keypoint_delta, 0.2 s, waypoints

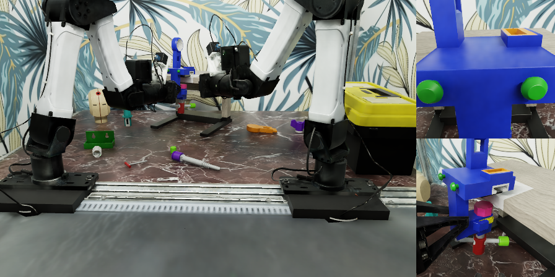R -13 171 1000, -47 13 87, 88 0 47, 12. L -109 200 1083, 45 6 89, 89 0 -45, 26. Camera 354, 0 32 95, 100 0 0

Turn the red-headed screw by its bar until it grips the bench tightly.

R499499500506502502498502498 L502509505477487513524487489
